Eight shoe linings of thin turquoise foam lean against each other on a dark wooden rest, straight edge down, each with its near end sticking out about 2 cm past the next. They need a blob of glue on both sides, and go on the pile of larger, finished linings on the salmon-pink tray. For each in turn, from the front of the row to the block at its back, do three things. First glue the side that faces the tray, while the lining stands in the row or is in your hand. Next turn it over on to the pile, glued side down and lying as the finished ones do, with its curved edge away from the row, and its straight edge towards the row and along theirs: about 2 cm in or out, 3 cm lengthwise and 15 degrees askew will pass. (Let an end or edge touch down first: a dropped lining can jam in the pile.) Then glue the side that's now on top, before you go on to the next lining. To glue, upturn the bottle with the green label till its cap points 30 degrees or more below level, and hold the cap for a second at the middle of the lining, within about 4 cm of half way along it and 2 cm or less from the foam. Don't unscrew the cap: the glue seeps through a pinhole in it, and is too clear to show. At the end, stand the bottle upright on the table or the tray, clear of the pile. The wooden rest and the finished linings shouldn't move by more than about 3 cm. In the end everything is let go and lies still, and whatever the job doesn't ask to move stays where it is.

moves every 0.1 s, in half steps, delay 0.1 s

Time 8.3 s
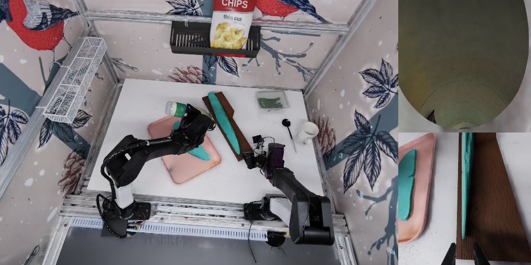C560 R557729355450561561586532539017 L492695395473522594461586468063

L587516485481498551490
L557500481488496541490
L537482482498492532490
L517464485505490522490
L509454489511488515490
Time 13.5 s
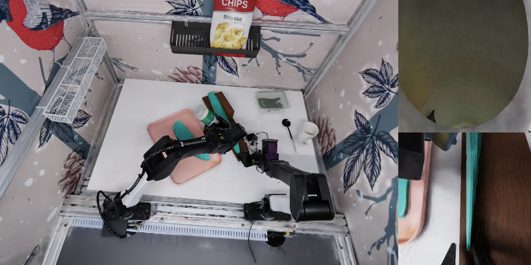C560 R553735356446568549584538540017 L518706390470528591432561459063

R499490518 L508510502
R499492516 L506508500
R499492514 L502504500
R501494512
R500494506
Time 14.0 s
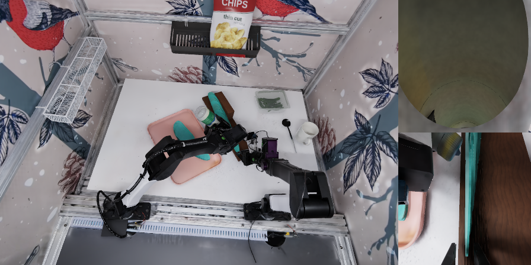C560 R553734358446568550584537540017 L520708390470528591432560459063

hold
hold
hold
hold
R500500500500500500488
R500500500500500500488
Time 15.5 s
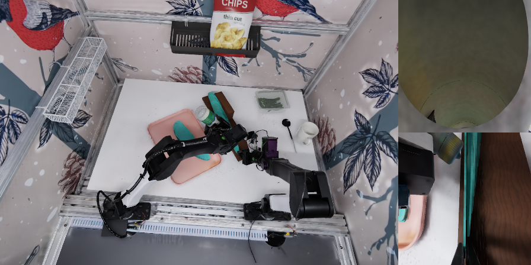C560 R553734359446568550583537541002 L520707391470528591432560459063

R502482502
R502484500
R500486500
R500488502
R498490504
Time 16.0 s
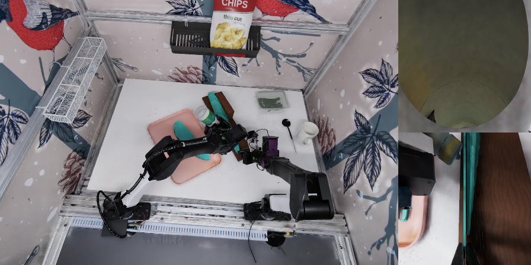C560 R553733359446568549584538540002 L520707391470528591432560459063

R498490502
R498490502
R498490504
R498494504
R498496504
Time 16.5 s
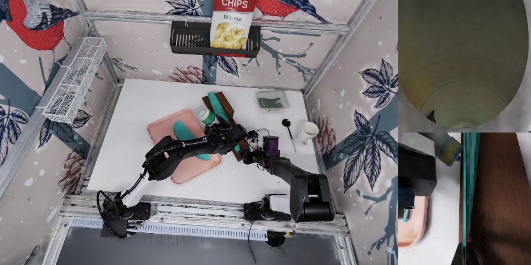C560 R554732359446568549584538540002 L520707391470528591432560459063

R498496504
R498496504
R498496504
R498496502
R498496502
R498496502
R498496502
R498496502
R498496502
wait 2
L484484509504496498490
L467468518510490495490
L426456534516482491490
L383444551519474489490
R502500496501506482500 L347442557517470487490
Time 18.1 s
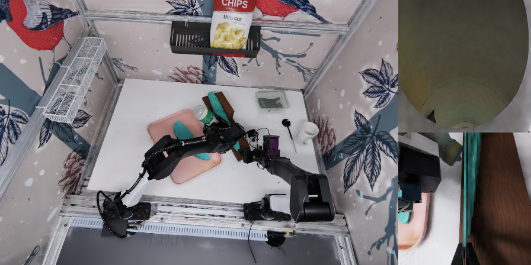C560 R553731360445566551583537542002 L515708393467526591434562458063

R510498497502518460500 L337434557519468485490
R494492500515520439500 L340436541519472483490
R488490505524524425500 L349448529517476485490
R480502501527524418500 L353464514513480487490
R486508505531528416500 L356474510511482485490
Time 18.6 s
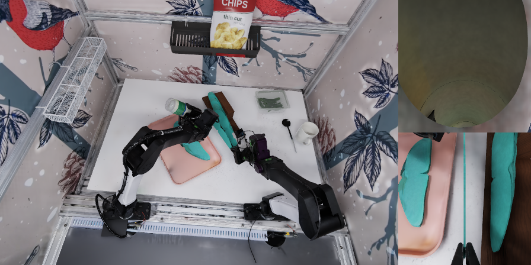C560 R541724358454568557583510554002 L482704403450523583446568449063

R488508507535528416500 L354480500511484485490
R490510509539528414500 L356482496513486483490
R488504509543526413500 L361484484513490483490
R486498509547522415500 L368486477515492485490
R482494507549518417500 L392484476515494485490
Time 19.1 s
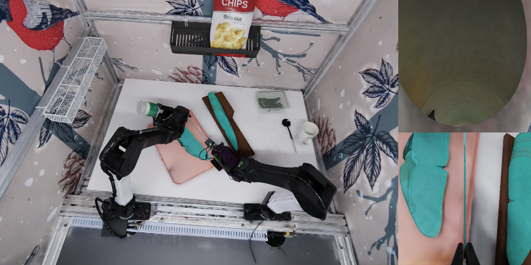C560 R524725355480569569572463558002 L449705401437522574457570443063

R478492505549514417500 L415484479515498487490
R480498505544514427500 L447482487515502487490
R486500507541512440500 L467484492513506487490
R508514508532514456500 L490484499511508489490
R523524509524512469500 L500484504511510489490
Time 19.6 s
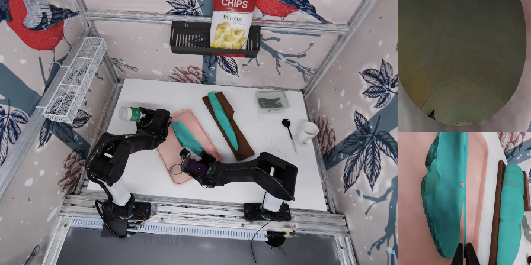C560 R508727354499558582551430550002 L431705396432521570464573442063

R535526508519514475500 L506486506510510491490
R537522508517512479500 L506486506508510492490
R537512508517512483500 L506486504508508492490
R536508506515512483500 L506488504508508492490
R540506506515512483500 L504488504506506494490
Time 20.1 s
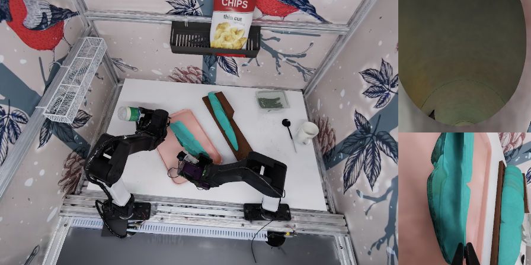C560 R507731354502555583547426548002 L431705396433521572464575445063

R540506504515512481500 L504492504504504496490
R540506504515512483500 L502498502
R542506504515512481500
R538504504513512483500
R534500504511510487500
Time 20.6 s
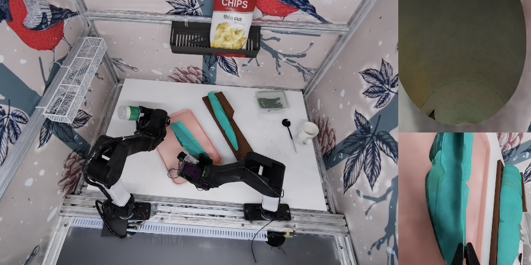C560 R509732354505553584545423546002 L432703396436521574465577447063

R526498503507508490500
R518496503506506494500
R508496504
R502496502
R498496502
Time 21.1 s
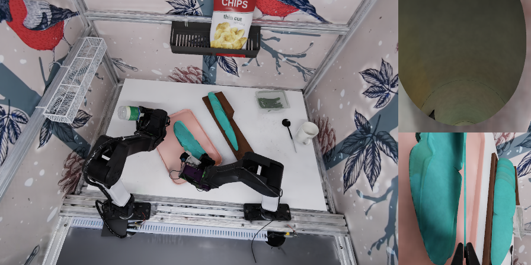C560 R513732354511550586542419541002 L432704396436521574464577447063

R496498502
R496498502
R494498502
R496498502
R496498500
R496498500
R496498502
R496498500
R496498500
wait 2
R496496500500498502523
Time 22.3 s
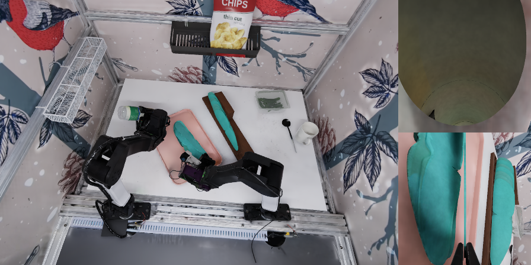C560 R513732354512549586543419541002 L432704396436521574464577447063

R496494500500498502523
R496496498492498508513
R498498494485498515500
R498498492474498530500
R497496488466498542500
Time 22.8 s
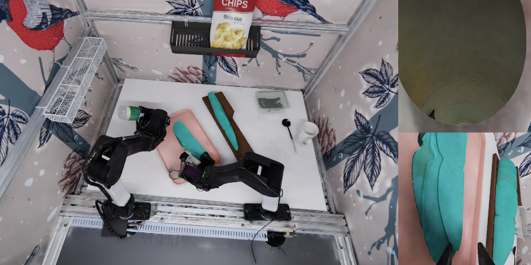C560 R512732354509552585546422543024 L432704396436521574464577447063

R507498482459498550500 L524500499500506500490
R508504473451496555500 L546500497500512500490
R512504469449496561500 L588500491500524500490
R514500469450496563500 L625500483500534500490
R545488481458498567500 L643500474500540500490
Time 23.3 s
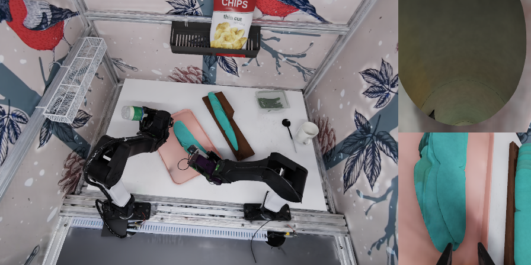C560 R514729353491570571568452556024 L439703396441521578461577450063

R568476496466502568500 L640502468498540500490
R591476509474506572500 L628512461494540506490
R591478515480504573500 L622520455489540513490
R593490515482502571500 L588534461481534519490
R589492517486500571500 L554542471477528525490
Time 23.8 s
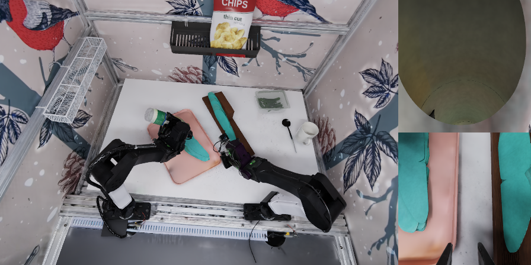C560 R537726357471573562588495547024 L467704388464521591446575461063

R567496512492494563500 L523548483476520527490
R546502507497490552500 L507550488476514527490
R514506499500484540500 L507546490477512521490
R500512496502482528500 L510542491481512517490
R486504493505482518500 L508538494483510515490
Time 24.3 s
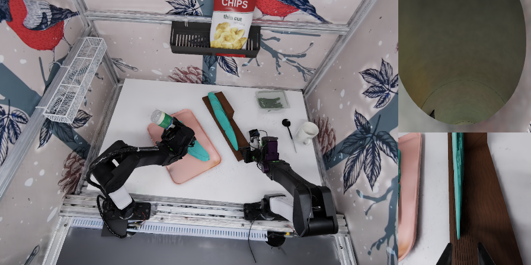C560 R557729361458567562591526533024 L470708385469526591434564460063

R482496493509484512500 L508536494487508513490
R482490493509486510500 L508534494489508511490
R486492493506488508500 L508532496488506509490
R488496493506490506500 L508530496490506507490
R490498493504490504500 L508528498490506505490
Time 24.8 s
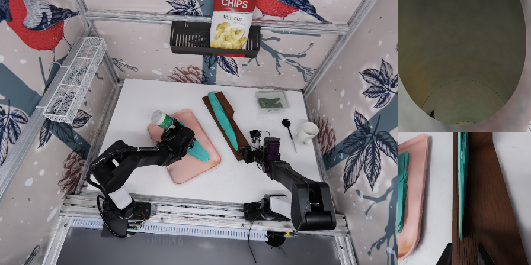C560 R556729361453564561588531536024 L470709385470528591431560459063

R492498492504492504500 L508526498492506504490
R494496496502494502500 L508526498492504504490
R496498498 L508524496492504504490
L504522498492502504490
L502516498494502502490
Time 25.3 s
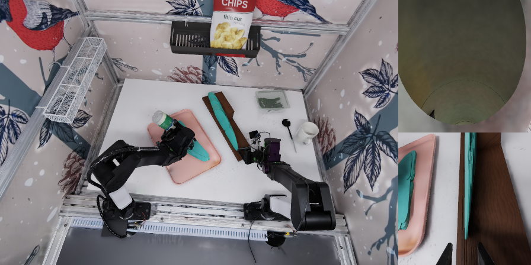C560 R555729360449562560586532541024 L471711385471529591430558459063

L502508500
hold
hold
hold
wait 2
R502500500500500500492
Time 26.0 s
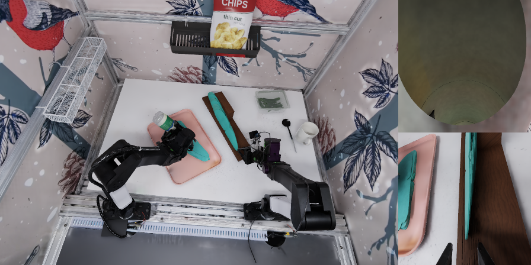C560 R554729360449562560586532541024 L471713384471531591429556458063

R502500500500500500492
R502500500500500500495
hold
hold
hold
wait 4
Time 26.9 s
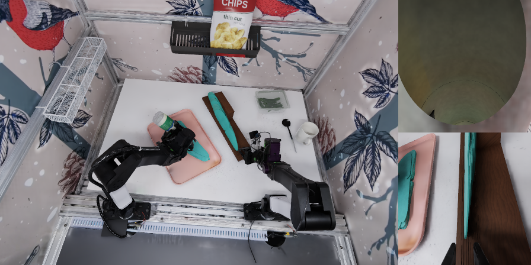C560 R555729360449562560586532541017 L471713384471531591429557458063

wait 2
L500486504508496492490
L500474508515492485490
R496502504 L523450523524486473490
R494506506498500500500 L544426538532480464490
R491512511494498498500 L589424555526482472490
R491514517492498498500 L619434557517486485490
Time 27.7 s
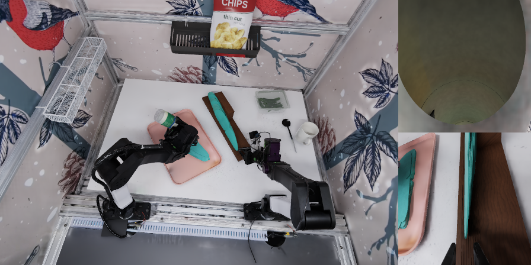C560 R555730360449563559586532540017 L476707389470526592438568460063

R487512521492496498500 L637464546504490502490
R485514521492496498500 L638492532495492516490
R485514515492496498500 L617512511487494525490
R487514513494496498500 L596522497486496529490
R489508511 L559528483486500529490
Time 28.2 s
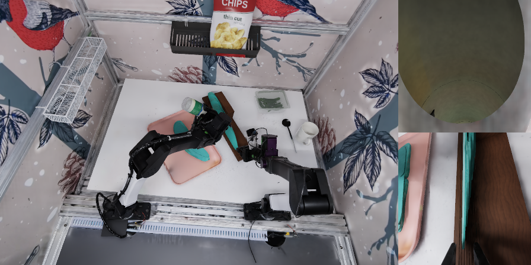C560 R553733363448566554585535540017 L508701400470523593442573463063

R490508509496498498500 L537528476488502527490
R490504507 L517524475487502523490
R492502508 L511516481491500519490
R494504504 L505508486495500512490
R496504504 L501504488495500510490
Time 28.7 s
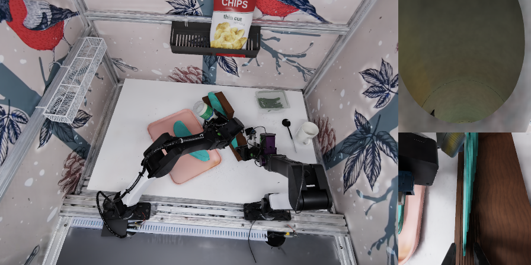C560 R552733364447567552584535541017 L518707398471527592434564461063

R496504502 L499502488496500508490
R496504502 L499500490496500508490
R498504504 L499500490498500506490
R500502504 L500500492498500506490
R502500504 L500498492498500506490
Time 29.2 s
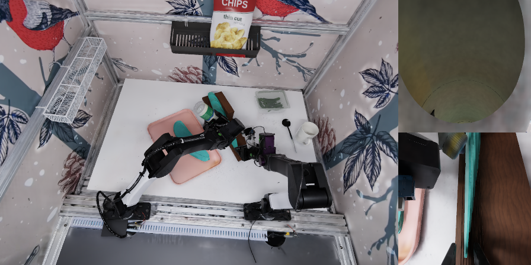C560 R551734364447568551584535541017 L518707397471527592433563460063

L500498492
L498498496
L496496498
L494496500
L494496502
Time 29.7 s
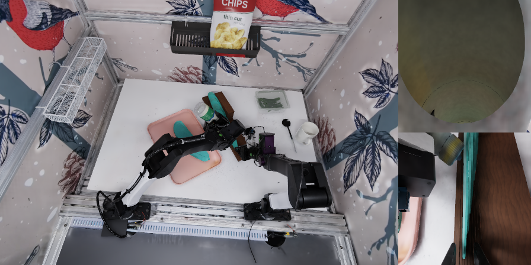C560 R552734364448568551585535540017 L519708396471528592431560460063

L496496502
L496496502
L496496502
L496496502
L496496502
L498496502
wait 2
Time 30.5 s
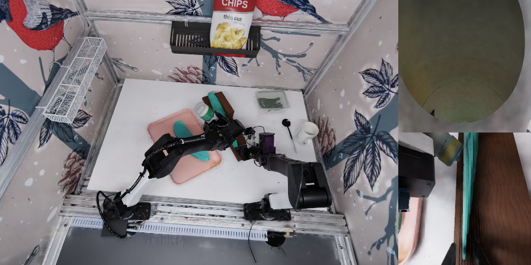C560 R552734364448568552585535540017 L519708396471528591431560460063

hold
hold
hold
R498500500500500500489
R498500500500500500489
hold
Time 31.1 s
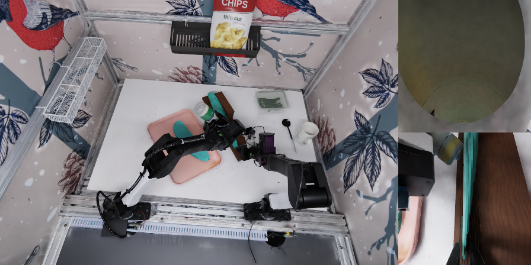C560 R552734364448568552585535540006 L519707396470527592431561460063

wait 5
R502496500
R502492500
R502488502
R504482502
R502484502
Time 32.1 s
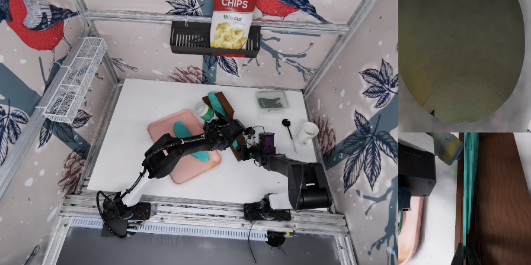C560 R552734364448568551585535540002 L518707396470527592431560460063

R502488500
R500492500
R500492500
R500492500
R500492500
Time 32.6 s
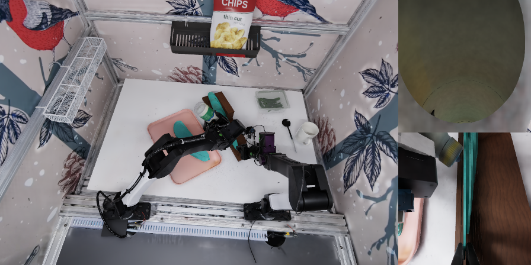C560 R552733365448568552585535540002 L518707396470527592431560460063

R500494500
R500494500
R500496500
R498496500
R496498500
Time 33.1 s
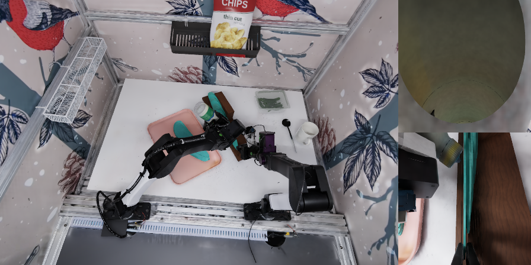C560 R552732365449569552585535539002 L518707396470527592431560460063

R496498500
R496498500
hold
R496498500
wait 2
L482486507504494498490
L465470516510490495490
L424456530516480491490
L380442545519472489490
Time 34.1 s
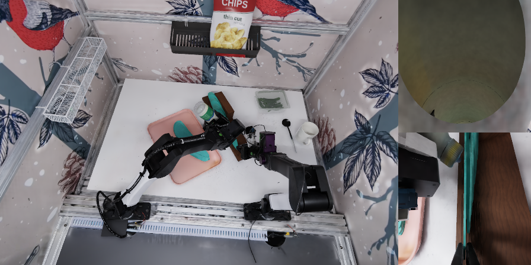C560 R552732365448568552585535540002 L517707397469527591432561459063

R504494498503506482500 L344436547519466487490
R506486498506512464500 L330422544521466487490
R488474497521512441500 L331422528521470485490
R482476497530516426500 L341434515519474487490
R475492489531516420500 L346452503517476487490
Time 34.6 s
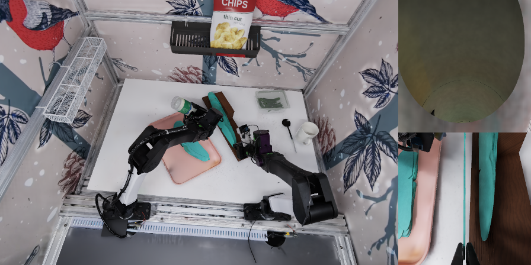C560 R545726364454568556586519548002 L488705406454524585444566451063

R479500491533520418500 L348464497515480489490
R482500495537522418500 L349474487513482489490
R482498497541520416500 L351476480513482489490
R484498495543520415500 L356474470515484487490
R482492495545516415500 L360474464517484487490
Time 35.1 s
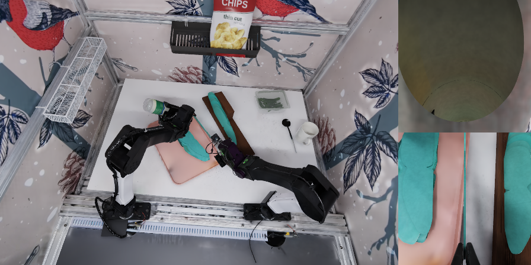C560 R527725358478570568578471555002 L456706405441523578454570445063

R476490495547514417500 L380474461517488489490
R472488494549510419500 L402476464518490491490
R476494493544510431500 L436476474516494491490
R482498495539508442500 L459478478514498493490
R502510502530510460500 L479476487514502493490
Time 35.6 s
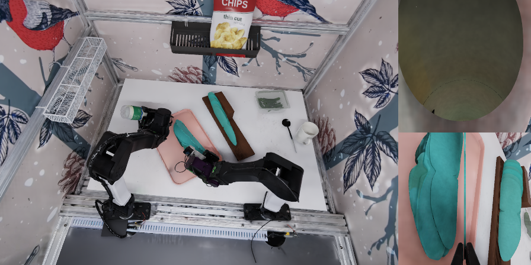C560 R511726354498558581554432550002 L433706398434522572463573443063

R514522503524510473500 L491478490512502495490
R528524504519512479500 L494478494510502495490
R528520504515510483500 L496478496508502496490
R530512502513510485500 L496480494508502498490
R530508502511510485500 L494480494508500498490
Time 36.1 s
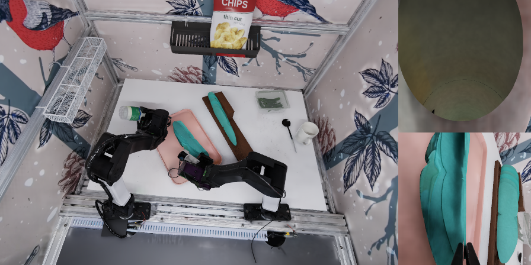C560 R508730354504553585547424545002 L432706397435522573463575445063

R532506500511510485500 L494482494506500498490
R532506500511510485500 L496488496
R532504500511508485500 L498496498
R532504500511508485500
R530504500511508487500 L500506500
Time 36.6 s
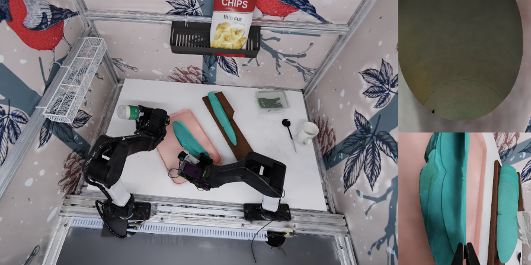C560 R509731355505552585546423544002 L432703397435520573464577448063

R526502501509508489500 L500504500
R520500501506506492500
R512498501504504496500
R506496502
hold
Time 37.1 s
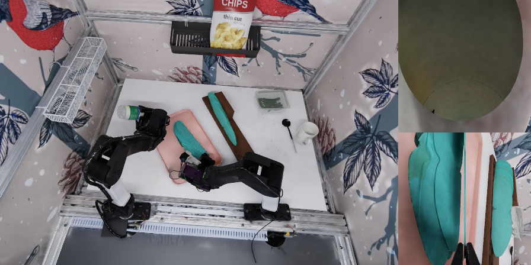C560 R512731354510548587543419540002 L432703397435520574464577447063

hold
hold
hold
R498496500500500502523
R498494500500500502523
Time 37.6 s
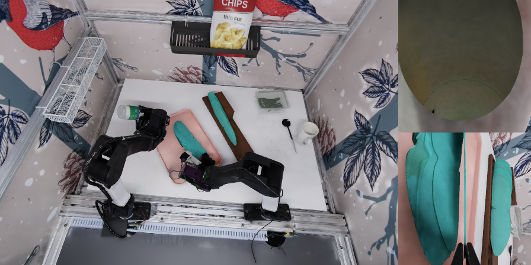C560 R513731355511548587543419539007 L432703397435520574464577447063

R496496498493498510512
R496498496485498517500
R496498492474498532500
R491494488467498546500
R495494486457498557500 L524502499500506500490
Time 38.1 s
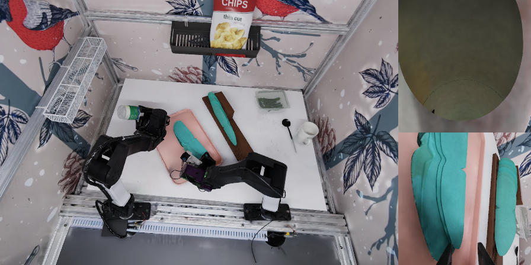C560 R513731353507553584548424544024 L432703397435520574464577447063

R495498480452498563500 L548502497500512500490
R499496476450496565500 L590502491500524500490
R501494474450494567500 L625502483500534500490
R530482494458498571500 L643504474500538500490
R555470515464500572500 L640504466498538502490
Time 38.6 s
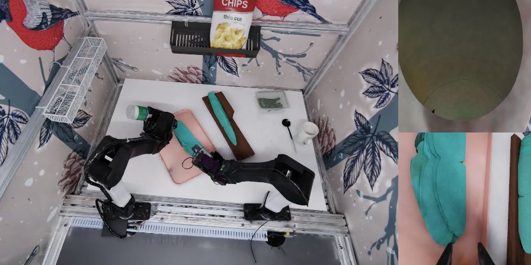C560 R518729352488572569572459556024 L445703395445520581458577452063

R574466534472504574500 L630512459492538506490
R572466540478502575500 L622522453489540513490
R571476542484498573500 L584534461481532521490
R571480544488496573500 L550544471478526527490
R554486539496492564500 L519544483478516527490
